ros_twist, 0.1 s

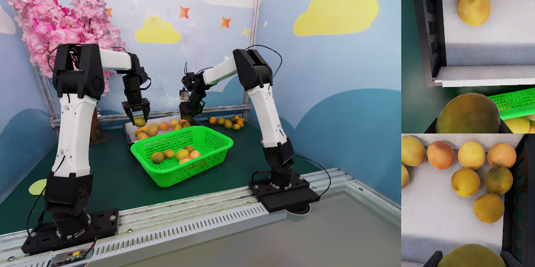R 488 -96 127, 56 18 -81, 30 -95 -1, 52. L 384 137 161, 11 -5 -99, 20 -98 7, 49. Camera -402 90 432, 88 -26 -40, -28 -96 0

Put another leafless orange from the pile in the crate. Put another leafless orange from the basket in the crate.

right_twist: {linear: {x: 0.002, y: 0.085, z: -0.008}, angular: {x: 0.00, y: -0.13, z: 0.29}}
right_gripper: {position: 0.046}
left_twist: {linear: {x: 0.064, y: 0.022, z: -0.061}, angular: {x: 0.03, y: -0.08, z: 0.03}}
left_gripper: {position: 0.043}
